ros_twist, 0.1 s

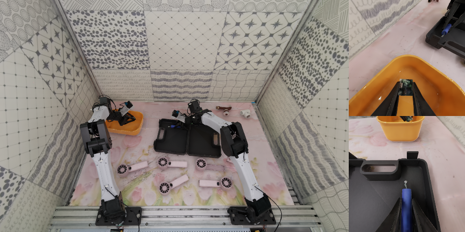R 496 40 34, 10 76 -64, 99 -14 -1, 18. L 536 324 66, 36 -68 -64, -87 -49 3, 26. Camera -120 62 886, 64 -1 -77, -1 -100 1

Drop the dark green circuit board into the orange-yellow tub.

right_twist: {linear: {x: -0.004, y: 0.000, z: -0.006}, angular: {x: -0.02, y: 0.02, z: -0.01}}
right_gripper: {position: 0.030}
left_twist: {linear: {x: 0.000, y: 0.000, z: 0.000}, angular: {x: 0.00, y: 0.00, z: 0.00}}
left_gripper: {position: 0.050}
